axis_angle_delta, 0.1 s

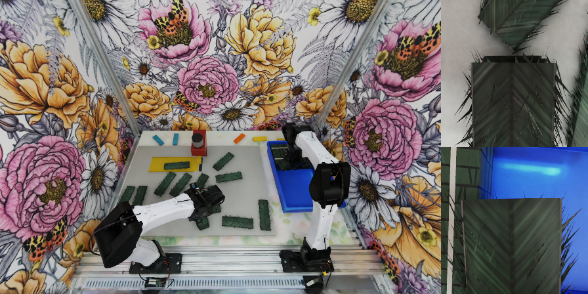R 398 -331 125, 4 -33 -94, -99 -12 0, 38. L 195 140 54, 31 10 -94, 31 -95 0, 38. Camera -134 51 885, 65 -1 -76, -1 -100 0

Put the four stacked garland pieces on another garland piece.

right position: -1.0 -1.1 -0.3; rotation: -0.11 0.01 -0.99 5.9; gripper: 2.7
left position: 0.3 0.2 0.4; rotation: 0.26 -0.90 0.36 1.7; gripper: 6.5
